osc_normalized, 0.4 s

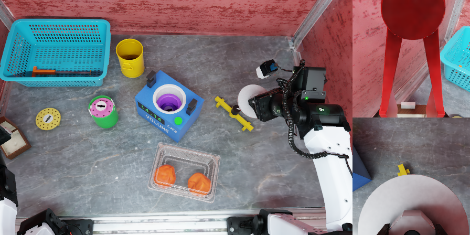R 345 -279 207, 56 22 -80, 37 -93 0, 36. L 268 475 215, 75 58 -32, 61 -79 2, 40. Camera 13 2 851, 39 -6 -92, -2 -100 6

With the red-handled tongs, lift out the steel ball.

[0.000, 0.000, 0.000, 0.000, 0.000, 0.000, 0.42, -0.007, 0.001, -0.056, -0.005, 0.009, 0.010, 0.22]
